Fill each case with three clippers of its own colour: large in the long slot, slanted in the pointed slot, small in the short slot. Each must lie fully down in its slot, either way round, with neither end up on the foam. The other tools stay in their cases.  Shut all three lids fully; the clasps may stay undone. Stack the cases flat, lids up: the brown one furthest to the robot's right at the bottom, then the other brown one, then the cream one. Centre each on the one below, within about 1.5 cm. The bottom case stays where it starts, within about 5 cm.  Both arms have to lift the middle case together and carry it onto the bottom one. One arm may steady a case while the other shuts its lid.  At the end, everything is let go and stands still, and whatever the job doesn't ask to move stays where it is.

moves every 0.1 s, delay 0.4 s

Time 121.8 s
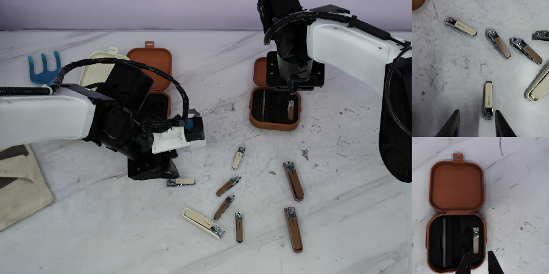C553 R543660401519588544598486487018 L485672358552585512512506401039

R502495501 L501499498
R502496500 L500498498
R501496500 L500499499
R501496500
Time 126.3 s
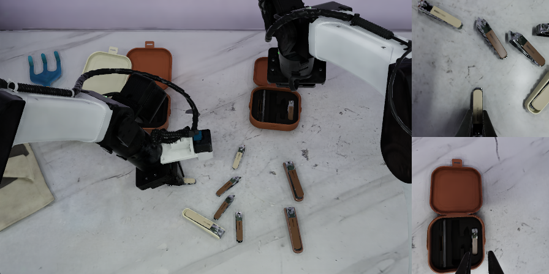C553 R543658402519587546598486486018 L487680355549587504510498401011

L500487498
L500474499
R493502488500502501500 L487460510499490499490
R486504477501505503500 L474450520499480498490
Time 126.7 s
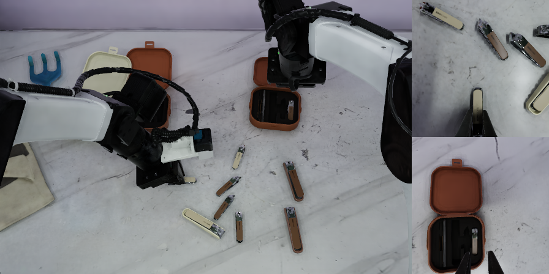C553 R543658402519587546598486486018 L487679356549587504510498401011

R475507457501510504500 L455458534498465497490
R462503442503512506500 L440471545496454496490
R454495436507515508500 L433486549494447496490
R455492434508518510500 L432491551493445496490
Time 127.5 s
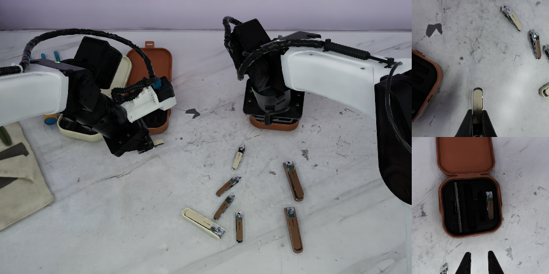C553 R531664383521588542597489477018 L470667369547586519553489416011

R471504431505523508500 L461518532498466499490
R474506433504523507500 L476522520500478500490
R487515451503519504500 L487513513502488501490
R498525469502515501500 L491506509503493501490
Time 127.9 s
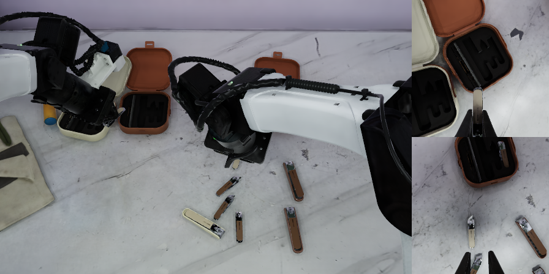C553 R516665366520588543593497463018 L453664384537587534585484450011

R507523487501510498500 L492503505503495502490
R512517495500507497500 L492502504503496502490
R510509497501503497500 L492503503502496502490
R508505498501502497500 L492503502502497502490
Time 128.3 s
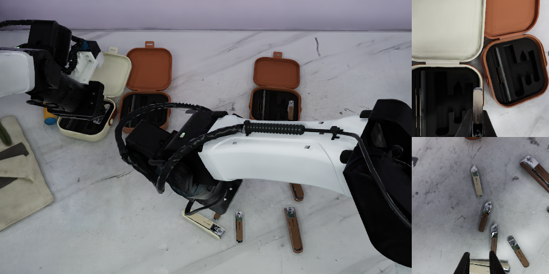C553 R502667344518588544585509447020 L445671391528588539595480475011

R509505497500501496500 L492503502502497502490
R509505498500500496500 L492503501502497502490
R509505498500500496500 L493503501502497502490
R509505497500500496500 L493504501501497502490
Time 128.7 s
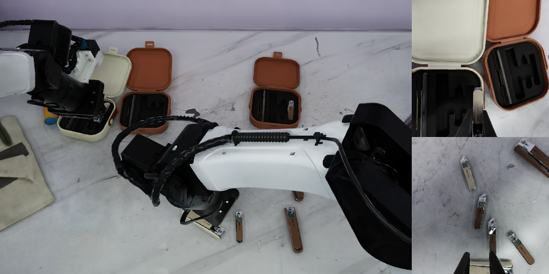C553 R502670343520588543580510442020 L445670392528587540595480476011

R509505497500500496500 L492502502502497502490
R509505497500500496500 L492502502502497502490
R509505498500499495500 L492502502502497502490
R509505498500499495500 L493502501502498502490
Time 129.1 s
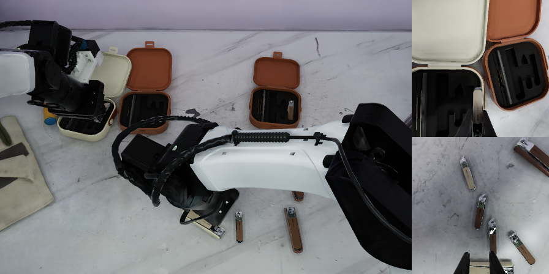C553 R502670343520588543580511441020 L445671392528587540595480476011

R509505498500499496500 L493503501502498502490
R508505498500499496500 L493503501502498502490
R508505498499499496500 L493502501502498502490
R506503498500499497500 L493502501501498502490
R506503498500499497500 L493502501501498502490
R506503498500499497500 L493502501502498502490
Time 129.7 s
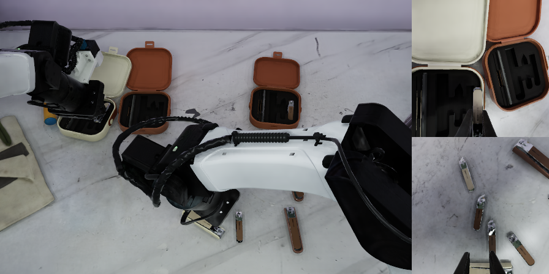C553 R503671343521588543580510441020 L445671392528587540595480477011

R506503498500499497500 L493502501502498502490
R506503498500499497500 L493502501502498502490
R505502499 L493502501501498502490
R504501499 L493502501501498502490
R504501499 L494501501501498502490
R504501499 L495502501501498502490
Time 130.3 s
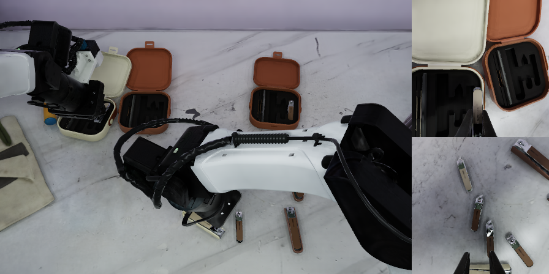C553 R503671343522588543580509441020 L445671392528587540595480477011

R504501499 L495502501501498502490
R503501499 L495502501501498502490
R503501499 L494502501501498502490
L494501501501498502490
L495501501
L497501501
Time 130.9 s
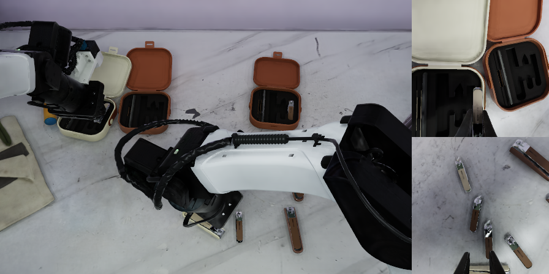C553 R504672342522587543580509441020 L445671392528587540595480477011

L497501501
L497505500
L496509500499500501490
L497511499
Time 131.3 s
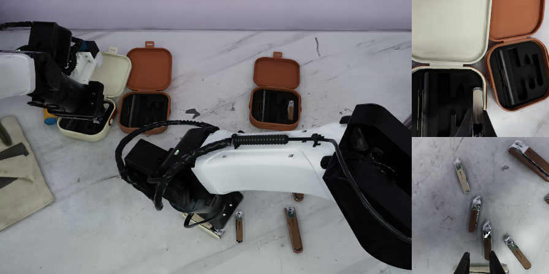C553 R504672342523587543580509441020 L444671392527587541596481477011

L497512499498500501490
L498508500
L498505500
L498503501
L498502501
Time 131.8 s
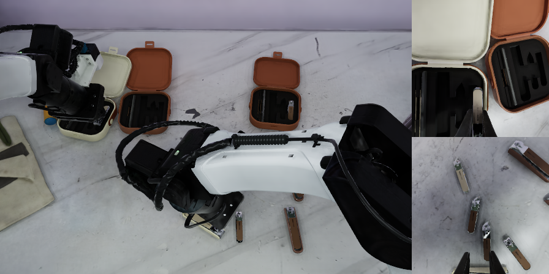C553 R504672342523587543580508441020 L444673392527588540596481477011

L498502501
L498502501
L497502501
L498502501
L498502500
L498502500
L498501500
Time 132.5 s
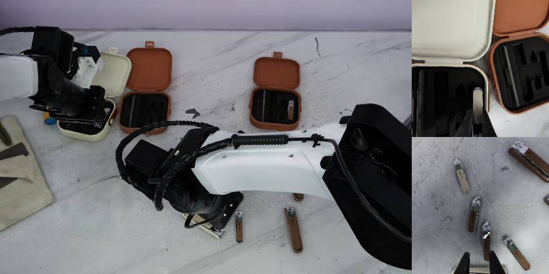C553 R504672342523587543580508441020 L444674391527588539596481477011

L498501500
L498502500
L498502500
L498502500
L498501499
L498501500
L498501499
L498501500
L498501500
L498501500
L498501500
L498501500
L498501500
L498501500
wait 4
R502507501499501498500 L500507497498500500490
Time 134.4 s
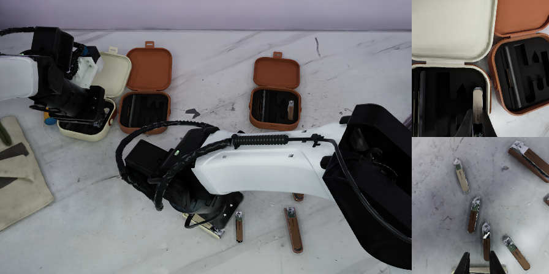C553 R504672342523587543581508441021 L444675392526588539596482477011

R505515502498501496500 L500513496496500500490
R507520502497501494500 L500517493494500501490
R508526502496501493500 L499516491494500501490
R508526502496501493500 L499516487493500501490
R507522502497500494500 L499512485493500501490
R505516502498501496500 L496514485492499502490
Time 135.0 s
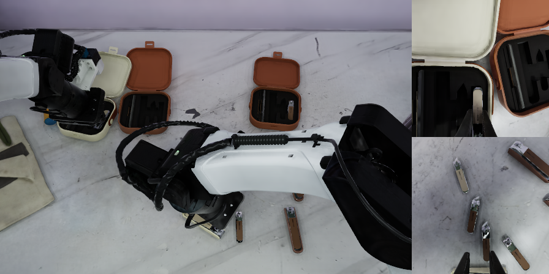C553 R505672342524587543581507441021 L443676392526589538596482478011

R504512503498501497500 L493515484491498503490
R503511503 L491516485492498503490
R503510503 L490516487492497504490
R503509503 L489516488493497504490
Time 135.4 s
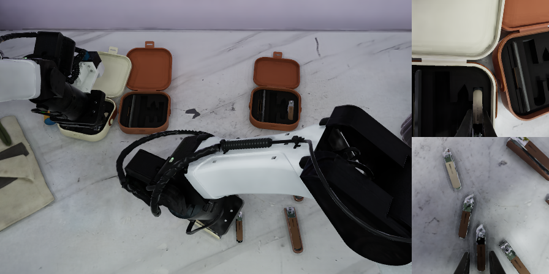C553 R506677341528587541581501441021 L443678391526589537596482478011

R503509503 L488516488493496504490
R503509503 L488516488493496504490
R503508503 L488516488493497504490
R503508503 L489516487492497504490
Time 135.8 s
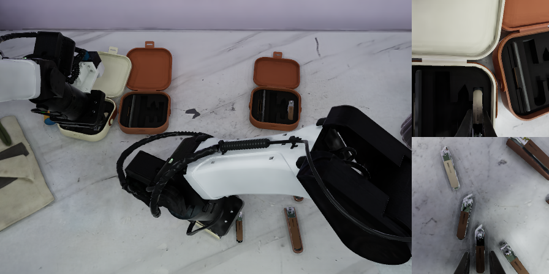C553 R506678341529587540581500441021 L443678392526589537596482478011

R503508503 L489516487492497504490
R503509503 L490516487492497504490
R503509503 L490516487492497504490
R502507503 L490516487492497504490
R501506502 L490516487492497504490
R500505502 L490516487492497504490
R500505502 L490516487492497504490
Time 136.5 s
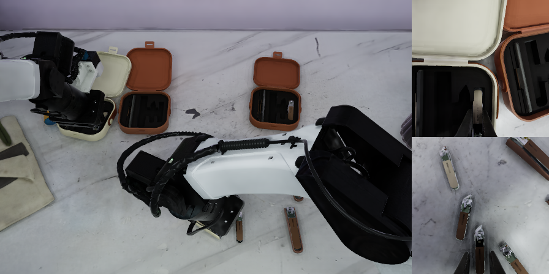C553 R507679342529587540581500441021 L443678392525589538596482478011

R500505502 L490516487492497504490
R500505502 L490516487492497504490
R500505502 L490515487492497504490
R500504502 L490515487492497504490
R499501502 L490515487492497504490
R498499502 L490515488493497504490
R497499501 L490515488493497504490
